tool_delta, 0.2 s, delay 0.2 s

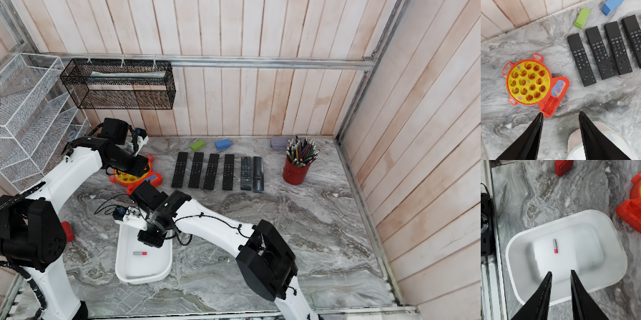R -249 757 333, -51 86 6, 16 2 99, 27. L -320 731 567, 15 88 45, 94 2 -34, 53. Camera 879, 3 77 64, 100 -3 0

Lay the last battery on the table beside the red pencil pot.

R519489516505506488501 L502503491496503502501
